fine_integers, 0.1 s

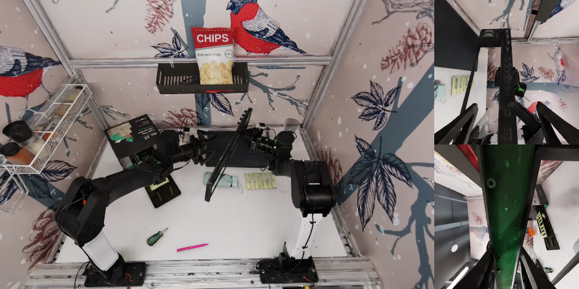R 448 -148 249, 40 91 8, -6 11 -99, 36. L 387 -47 265, 43 -89 -15, 4 -15 99, 89. Camera -131 -52 874, 65 -1 -76, -2 -100 0
44831,-14807,24893,-14493,3746,-2505,3647,38723,-4650,26547,16949,3666,3526,8863

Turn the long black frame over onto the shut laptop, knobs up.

46043,-14609,24742,-14136,3836,-2654,2020,38718,-4647,26051,17046,3773,3463,8917
